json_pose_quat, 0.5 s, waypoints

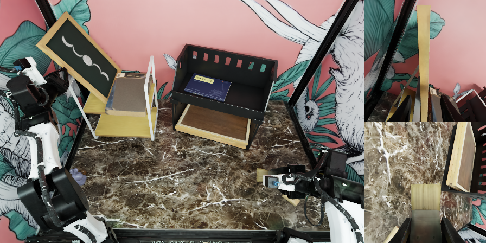R 197 -268 196, 52 41 -75, 83 -4 55, 37. L 477 486 408, 100 -3 -2, -2 -86 50, 39. Camera -120 52 880, 63 0 -77, 1 -100 0
{"right": {"position": [0.197, -0.268, 0.196], "rotation": [0.056, 0.633, 0.690, 0.347], "gripper": 0.037}, "left": {"position": [0.477, 0.486, 0.408], "rotation": [0.192, 0.691, 0.176, 0.674], "gripper": 0.039}}

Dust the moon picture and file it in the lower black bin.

{"right": {"gripper": 0.000}, "left": {"position": [0.504, 0.489, 0.412], "rotation": [0.184, 0.684, 0.175, 0.683], "gripper": 0.040}}
